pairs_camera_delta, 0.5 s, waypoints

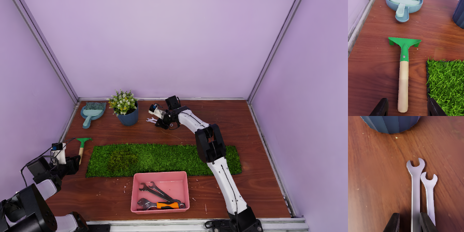R -94 42 1063, -63 29 73, 38 -70 60, 23. L -477 201 853, 0 -29 96, 99 -12 -3, 46. Camera 859, 1 -64 -76

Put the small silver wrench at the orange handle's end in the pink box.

R: position x=+1 y=+5 z=+2 rotation rx=-1.1 ry=+0.9 rz=-0.3 grip=-1 | L: position x=-1 y=-4 z=-3 rotation rx=+0.3 ry=-0.2 rz=+0.3 grip=+1
